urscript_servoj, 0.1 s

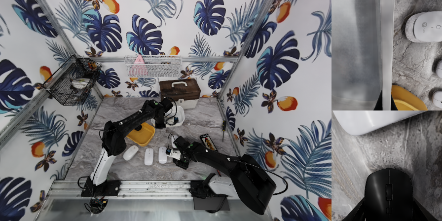R joints 40 76 32 -37 -5 -31, 151 -158 17, 5 16 -99, 95 -33 0, 61. L joints -45 133 126 -73 -2 45, 360 -34 114, 15 -10 -98, -99 -3 -15, 3. Camera -56 -62 796, 63 0 -78, 0 -100 0
servoj([0.7046, 1.3262, 0.5568, -0.6545, -0.0835, -0.5345]) # right
rq_move(89) # right
servoj([-0.7788, 2.3208, 2.2028, -1.2670, -0.0369, 0.7861]) # left
rq_move(247) # left

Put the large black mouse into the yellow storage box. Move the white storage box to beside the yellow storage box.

servoj([0.7125, 1.2713, 0.6434, -0.8167, -0.0782, -0.5255]) # right
rq_move(200) # right
servoj([-0.7092, 2.0706, 2.1080, -1.3332, -0.0581, 0.7241]) # left
rq_move(255) # left
